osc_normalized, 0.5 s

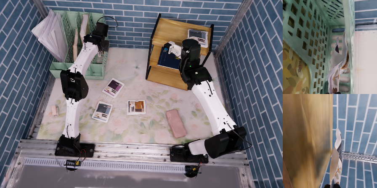R 425 -253 389, 93 -27 -24, 24 -5 97, 2. L 598 239 174, 63 25 -73, 8 -96 -26, 4. Camera -164 -33 959, 48 0 -87, 4 -100 3

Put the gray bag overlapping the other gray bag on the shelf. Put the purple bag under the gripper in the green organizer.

[0.130, -0.031, -0.177, 0.011, 0.035, 0.008, 0.68, 0.010, 0.009, -0.075, 0.010, -0.005, -0.002, 0.50]
